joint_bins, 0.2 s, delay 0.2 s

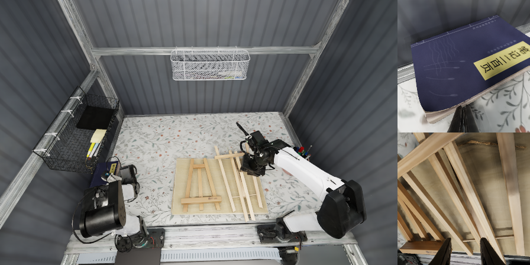R joints 23 79 61 -59 -9 43, 240 -170 131, 12 23 -97, -31 -91 -26, 34. L joints 15 83 16 16 -38 -36, 234 476 19, 31 72 -61, 91 -41 -2, 0. Camera -130 55 876, 64 -1 -77, -3 -100 -1

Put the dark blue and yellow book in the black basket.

122 132 136 120 147 141 76 121 119 129 107 121 116 0
